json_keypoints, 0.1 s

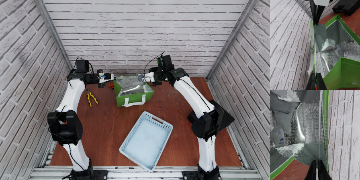R 501 -22 268, 57 49 -66, 70 12 70, 2. L 470 188 284, 38 -85 -36, -78 -9 -62, 2. Camera -103 59 886, 63 0 -78, 1 -100 1
{"right": {"points": [433.1, -80.4, 346.8, 493.8, -22.8, 260.1, 509.1, -20.2, 275.2]}, "left": {"points": [423.8, 289.7, 327.8, 461.2, 186.8, 277.3, 478.4, 188.8, 290.9]}}

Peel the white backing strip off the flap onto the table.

{"right": {"points": [433.8, -80.4, 346.3, 495.0, -23.5, 259.5, 508.9, -20.6, 273.6]}, "left": {"points": [424.8, 289.2, 331.5, 464.0, 186.0, 283.4, 479.1, 187.7, 296.3]}}
